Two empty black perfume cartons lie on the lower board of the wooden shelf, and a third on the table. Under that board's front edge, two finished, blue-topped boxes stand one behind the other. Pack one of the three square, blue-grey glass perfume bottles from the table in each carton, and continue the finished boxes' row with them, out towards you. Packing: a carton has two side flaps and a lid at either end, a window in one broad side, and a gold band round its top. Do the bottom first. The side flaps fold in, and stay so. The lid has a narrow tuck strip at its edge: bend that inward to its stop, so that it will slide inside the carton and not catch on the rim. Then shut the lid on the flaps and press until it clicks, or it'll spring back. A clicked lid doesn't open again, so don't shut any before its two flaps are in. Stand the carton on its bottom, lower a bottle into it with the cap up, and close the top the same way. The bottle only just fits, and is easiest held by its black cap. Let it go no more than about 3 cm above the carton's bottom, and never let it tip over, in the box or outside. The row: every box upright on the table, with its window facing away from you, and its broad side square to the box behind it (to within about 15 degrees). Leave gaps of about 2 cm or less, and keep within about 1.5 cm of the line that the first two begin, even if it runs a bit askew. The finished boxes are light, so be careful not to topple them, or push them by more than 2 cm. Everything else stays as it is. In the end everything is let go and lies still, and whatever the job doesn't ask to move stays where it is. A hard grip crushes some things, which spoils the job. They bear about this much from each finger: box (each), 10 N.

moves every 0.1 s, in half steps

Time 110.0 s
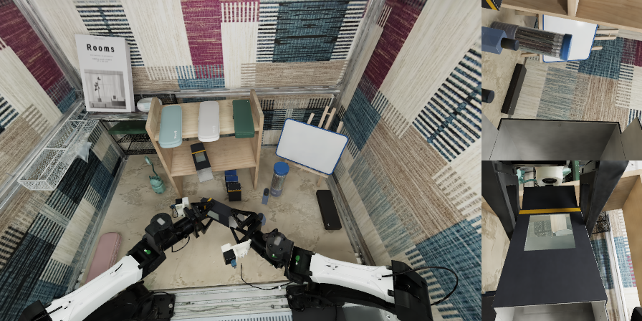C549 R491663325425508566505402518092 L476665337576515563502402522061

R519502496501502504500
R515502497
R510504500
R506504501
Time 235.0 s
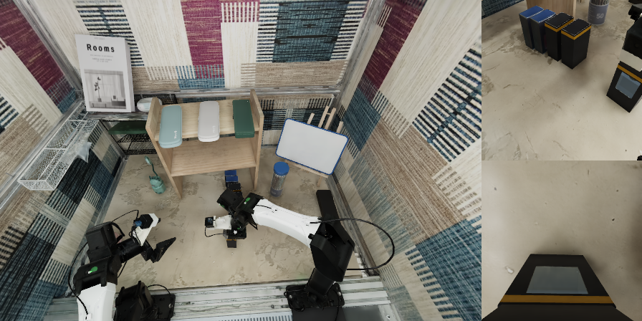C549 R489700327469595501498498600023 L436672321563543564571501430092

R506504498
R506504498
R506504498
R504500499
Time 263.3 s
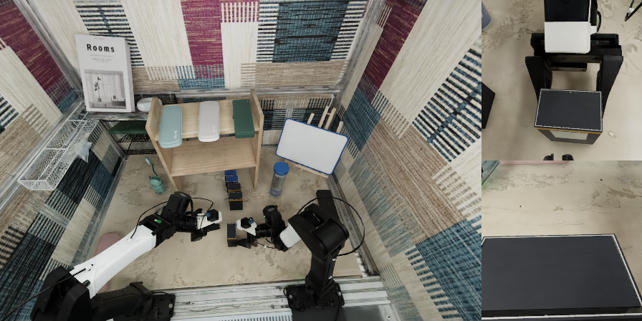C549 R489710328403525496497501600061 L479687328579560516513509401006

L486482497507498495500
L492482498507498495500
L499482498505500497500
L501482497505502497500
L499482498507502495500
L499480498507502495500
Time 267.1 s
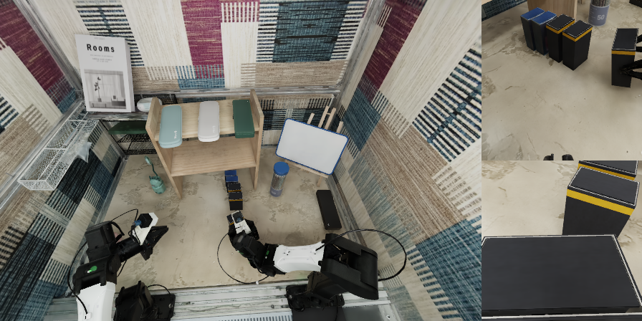C549 R496703338469543585592493538061 L436671321563543565571501430006

R525486541541590528500 L501506497
R521476531533566526500 L500506500
R523472523525546522500 L500504500
R526470516519530516500
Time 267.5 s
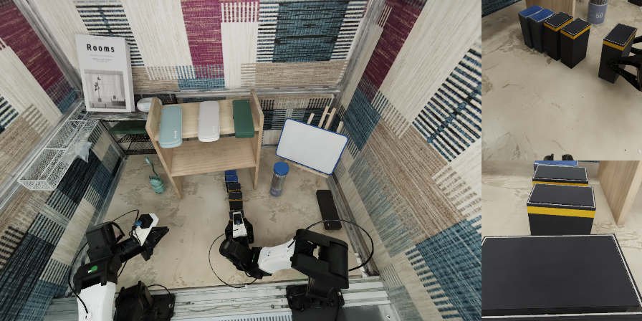C549 R496703341489531594599497513061 L436672321564543564571500429006

R520476511514522510500
R514484510512518507500
R513486508509514503500
R509492506507512503500
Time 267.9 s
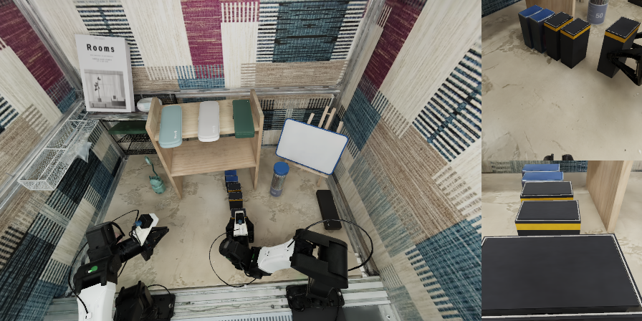C549 R498700343493527596600501507061 L436672321564543564571500429006

R507496503504508499500
R506500501
R503502501
hold
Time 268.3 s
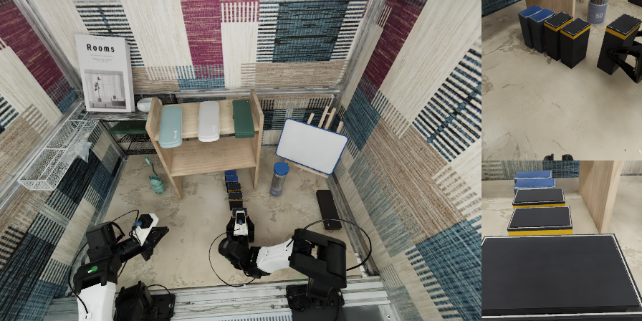C549 R498700343496525597600501503061 L436672321564543564571500429006

R499504498
R499504498
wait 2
R495512511501498504500
R492522520501498509500
R493534529502500506500
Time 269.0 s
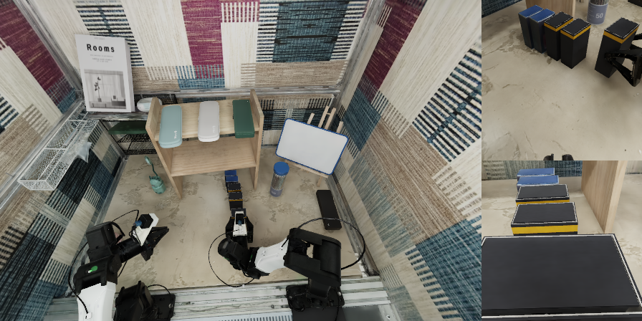C549 R497702344496524597600502504061 L436672321564543564571500429006

R498536536
R500524539
R497510541
R494500541
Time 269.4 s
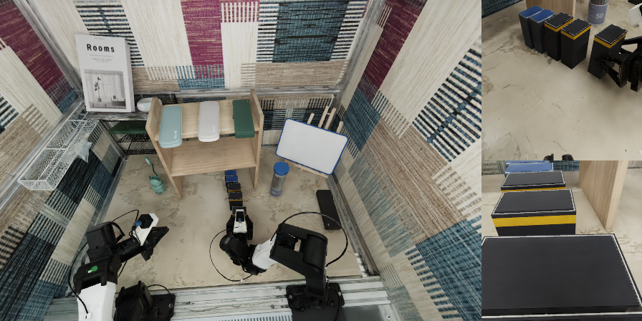C549 R498707349498524597600502502061 L436672321564543564571500429006

R493496539
R493496532
R493500525
R493504522
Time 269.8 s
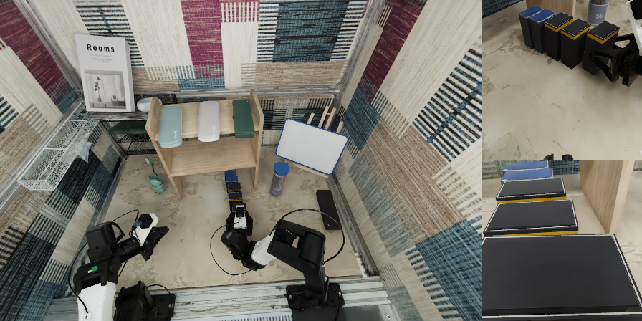C549 R498707353497524597600503502061 L436672321564543564571500429006

R494508519
R497510517500498500500
R496512515
R497512514499498498500
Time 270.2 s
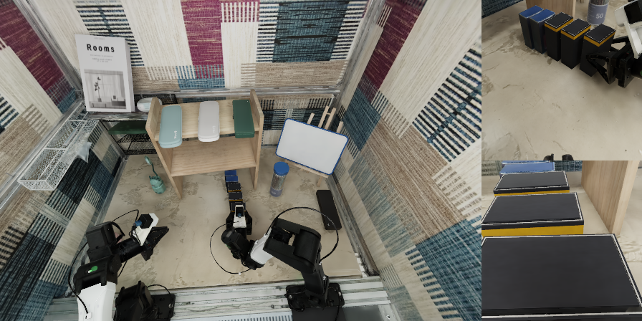C549 R497709354497524597600502502061 L436672321564543564571500429006

R499506513
R501500512
R500498510
R498498508
R498498508
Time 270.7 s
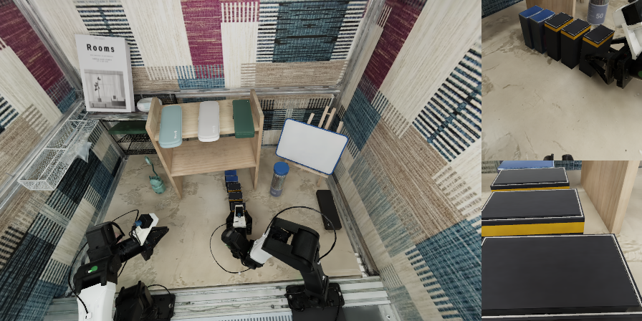C549 R497710354497524597600501502061 L436672321564543564571500429006

R498498508
R498498508
R498498504
R497498502
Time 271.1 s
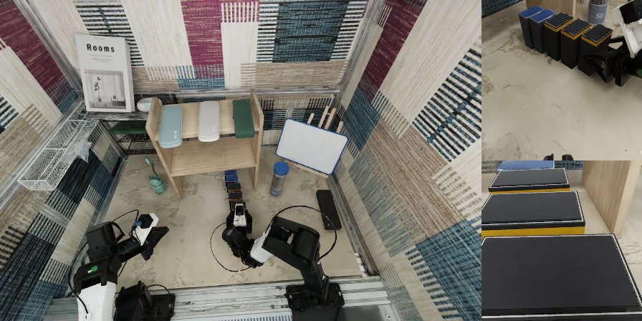C549 R497710355497525597600502503061 L436672321564543564571500429006

hold
hold
hold
hold
hold
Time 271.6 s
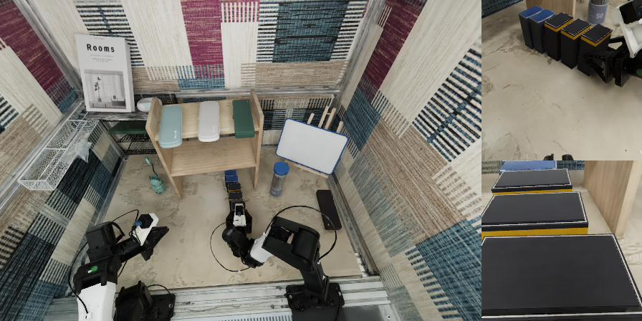C549 R497710356496525597600502503061 L436672321564543564571500429006

R502500499500500500515 L500500500500500500540
R502500499500500500515 L500500500500500500540
R502500499500500500508 L500500500500500500535
L500500500500500500514
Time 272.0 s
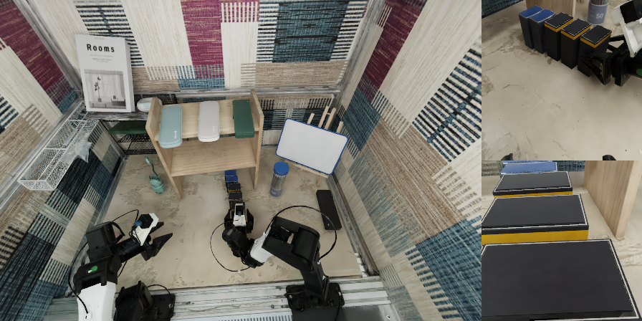C549 R497709356496524597600503503075 L436672321564543564571500429055

L500500500500500500508
R502502499
R502504499
R502502499
R508502480498502497500
R513500462498504494500
R517498447498504489500
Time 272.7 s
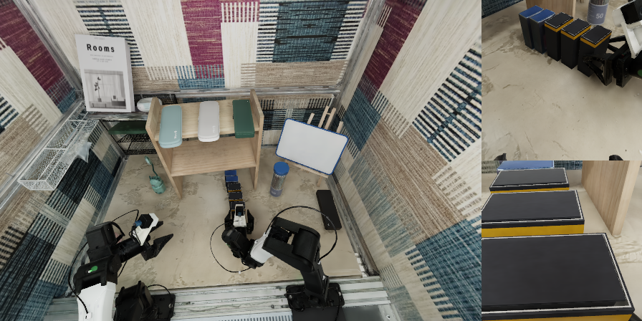C549 R497710354497525597600501503075 L436672321564543564571500429060

R518494434498502489500
R521484432497502488500
R528478435497504485500
R524466447499506491500
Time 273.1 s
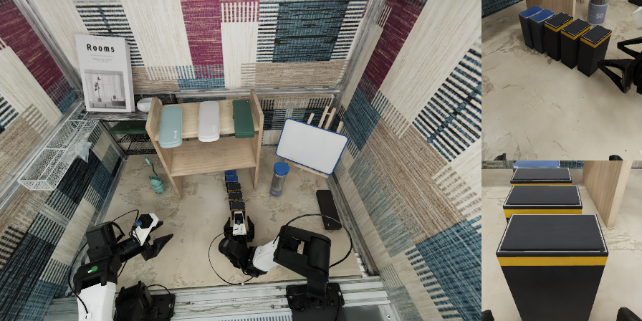C549 R497706344496526597600499505075 L436672321564543564571500429060

R520464462499506496500
R519468475499506498500
R512470482500504500500
R506470484
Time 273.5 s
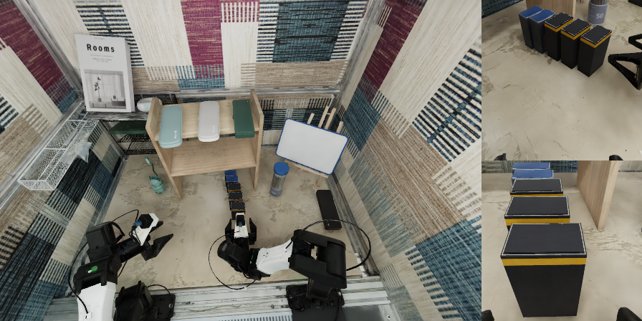C549 R499701341497527596600499503075 L436672321564543564571500429060

R500472486502502503500
R500472486
R499472488503502505500
R499472488
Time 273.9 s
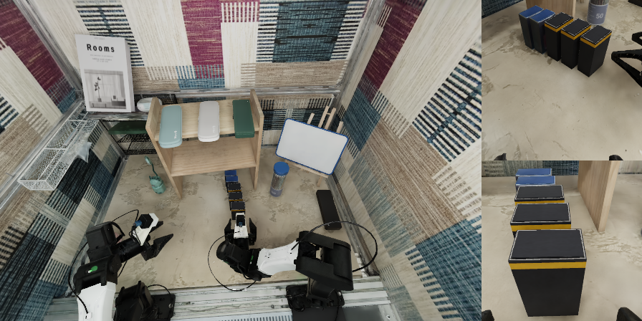C549 R499698340497526596600500504075 L436672321564543564571500429060

R499470488503502505500
R500474490
R500480493
R503484493
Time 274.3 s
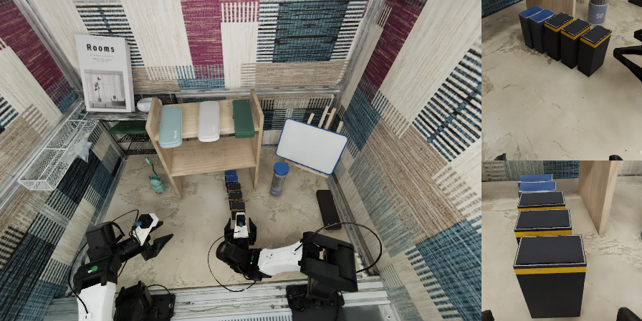C549 R498696339496526596600502503075 L436672321564543564571500429060

R501488494
R500488493
R500486493
R501488494
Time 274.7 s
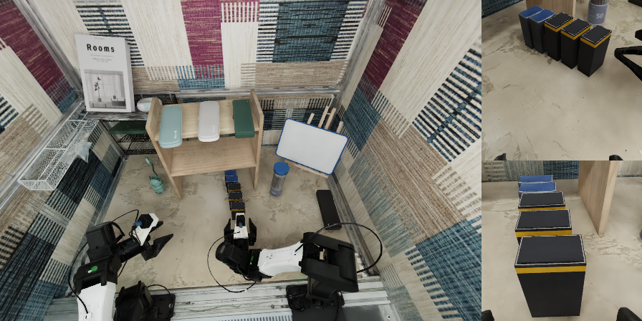C549 R498696339496525597600502503075 L436672321564543564571500429060

R501490497
R502496499
hold
hold
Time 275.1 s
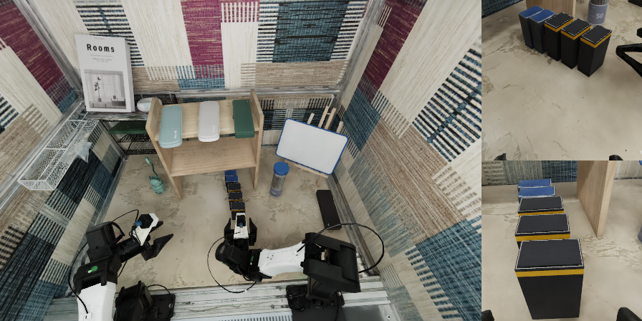C549 R499695339497525597600502502075 L436672321564543564571500429060

hold
hold
hold
hold
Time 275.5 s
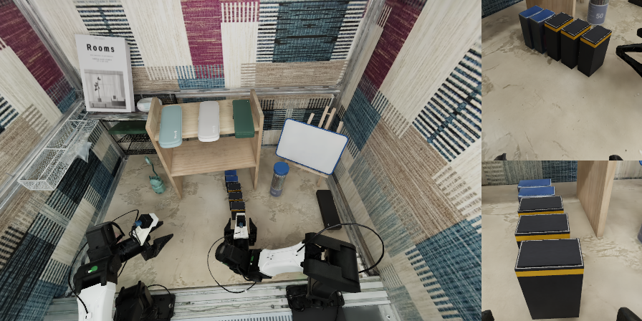C549 R499695338497525597600502502075 L436672321564543564571500429060

hold
hold
hold
hold
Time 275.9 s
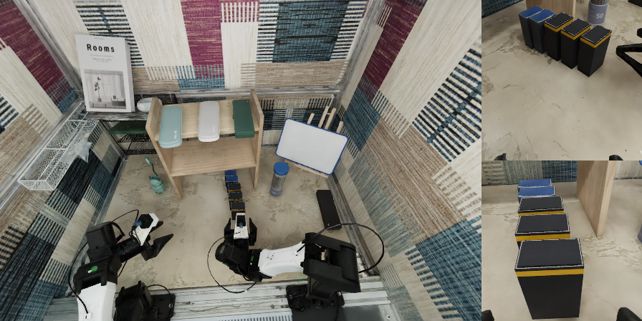C549 R499695338497525597600502502075 L436672321564543564571500429060

hold
hold
hold
hold
